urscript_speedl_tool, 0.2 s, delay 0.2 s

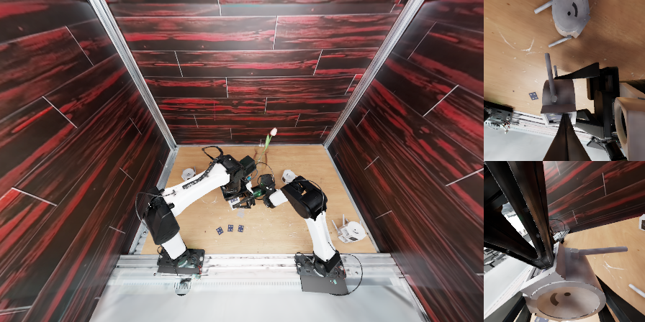R -40 684 297, -92 1 -40, -36 42 83, 72. L -37 630 298, 0 100 5, 93 -2 37, 0. Camera 795, 0 78 63, 100 1 0

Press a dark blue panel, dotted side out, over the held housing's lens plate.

speedl(in_tool([0.000, -0.001, 0.002, 0.00, 0.00, 0.00]), a=5) # right
rq_move(171) # right
speedl(in_tool([-0.002, -0.016, -0.001, 0.09, -0.01, -0.01]), a=5) # left
rq_move(255) # left
